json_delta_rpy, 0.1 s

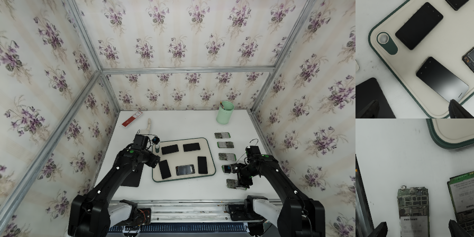R 152 -264 68, 4 31 -95, 98 -18 -2, 68. L 273 199 128, 40 -28 -87, -58 -82 0, 78. Camera -123 60 899, 67 -2 -75, -4 -100 -1

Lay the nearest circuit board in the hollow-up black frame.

{"right": {"position": {"x": -0.5, "y": -2.4, "z": -2.1}, "rotation": {"roll": 0.2, "pitch": -0.2, "yaw": -0.2}, "grip": 0.74}, "left": {"grip": 0.86}}
